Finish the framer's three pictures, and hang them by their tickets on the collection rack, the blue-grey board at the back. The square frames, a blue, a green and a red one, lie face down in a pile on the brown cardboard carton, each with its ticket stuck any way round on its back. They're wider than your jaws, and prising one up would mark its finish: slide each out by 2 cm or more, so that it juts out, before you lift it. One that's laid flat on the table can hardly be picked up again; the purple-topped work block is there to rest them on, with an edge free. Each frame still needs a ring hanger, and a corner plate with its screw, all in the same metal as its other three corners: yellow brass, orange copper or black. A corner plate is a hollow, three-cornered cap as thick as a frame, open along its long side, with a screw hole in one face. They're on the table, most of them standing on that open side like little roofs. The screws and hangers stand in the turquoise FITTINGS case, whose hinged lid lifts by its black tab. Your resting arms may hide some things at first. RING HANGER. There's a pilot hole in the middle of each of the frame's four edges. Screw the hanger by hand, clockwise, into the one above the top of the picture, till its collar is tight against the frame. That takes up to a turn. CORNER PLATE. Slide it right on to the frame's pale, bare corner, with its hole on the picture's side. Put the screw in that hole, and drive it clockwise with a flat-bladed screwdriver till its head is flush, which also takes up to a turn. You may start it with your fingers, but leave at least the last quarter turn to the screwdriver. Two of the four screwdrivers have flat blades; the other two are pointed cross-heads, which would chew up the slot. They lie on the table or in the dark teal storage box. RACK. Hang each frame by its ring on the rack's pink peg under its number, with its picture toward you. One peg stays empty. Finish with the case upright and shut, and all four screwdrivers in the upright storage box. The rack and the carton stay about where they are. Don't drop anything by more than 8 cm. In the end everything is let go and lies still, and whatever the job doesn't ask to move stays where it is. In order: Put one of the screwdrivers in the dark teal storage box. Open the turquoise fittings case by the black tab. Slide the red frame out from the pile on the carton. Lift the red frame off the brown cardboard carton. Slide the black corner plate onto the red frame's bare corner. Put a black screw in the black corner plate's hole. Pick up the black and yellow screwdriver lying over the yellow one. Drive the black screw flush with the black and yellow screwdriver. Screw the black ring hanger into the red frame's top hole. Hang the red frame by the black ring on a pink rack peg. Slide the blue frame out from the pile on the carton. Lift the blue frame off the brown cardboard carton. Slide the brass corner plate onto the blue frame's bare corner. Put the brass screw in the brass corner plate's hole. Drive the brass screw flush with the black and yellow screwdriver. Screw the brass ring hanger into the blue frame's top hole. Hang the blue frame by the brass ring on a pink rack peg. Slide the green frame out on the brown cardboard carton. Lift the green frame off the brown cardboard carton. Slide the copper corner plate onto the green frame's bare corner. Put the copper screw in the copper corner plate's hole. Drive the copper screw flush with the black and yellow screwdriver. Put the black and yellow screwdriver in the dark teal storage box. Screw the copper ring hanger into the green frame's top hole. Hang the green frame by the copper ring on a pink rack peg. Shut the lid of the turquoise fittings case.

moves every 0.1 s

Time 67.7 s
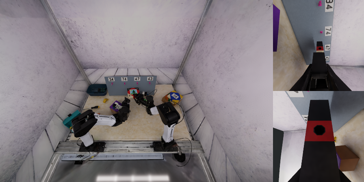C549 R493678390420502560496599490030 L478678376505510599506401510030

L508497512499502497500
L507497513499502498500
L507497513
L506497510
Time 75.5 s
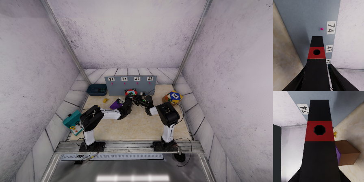C549 R488678385414503551497599489030 L484679391506512599504401512046

R516500517500511500490 L505499494
R516500516500511500490 L504500495
R514500514500510500490 L502500495
R510500510500507500490 L501500497
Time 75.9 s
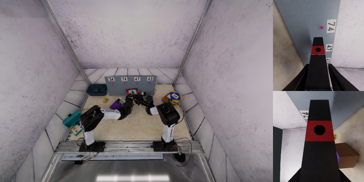C549 R491678388417503556496599490030 L486679390507512599504401512046

R506500506500505500490 L499500498
R502500503 L498500499
L498500499
L498500499
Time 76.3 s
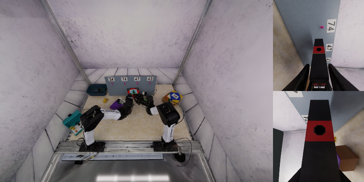C549 R493678390420503560496599490030 L486679390507512599505401512046

R499500498 L498499499
R499500498 L498499499
R499500498 L499498500
R498499498 L499497500
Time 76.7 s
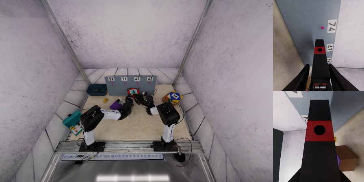C549 R493679390420503560496599490030 L485680389507512599505401512046

R499499498 L500496500
L500497500
L500497500
L500497500
L500497500
L500497500
L499496490
L498495480
L497495472
L496493471501498499500
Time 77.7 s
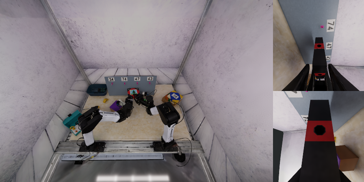C549 R493679390420503560496599490030 L485679383508512599505401512046

L488499479498497502500
L481505485496497505500
L469511496493496508500
L461516503491496509500
